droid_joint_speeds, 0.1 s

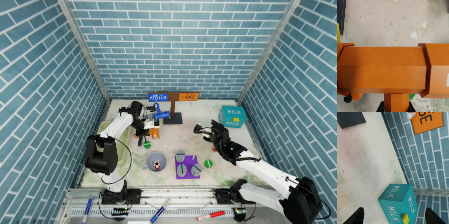R joints 33 62 38 -5 30 -54, 329 -189 210, 91 0 -42, 39 -35 85, 72. L joints -11 98 77 -60 21 71, 329 182 132, 9 -38 -92, -99 -13 -5, 23. Camera -128 61 883, 64 -1 -77, 0 -100 1

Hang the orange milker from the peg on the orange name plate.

[0.00, 0.00, 0.00, 0.00, 0.00, 0.00, 0.23, -0.36, 0.37, 0.23, 0.00, 0.01, 0.05, 1.00]
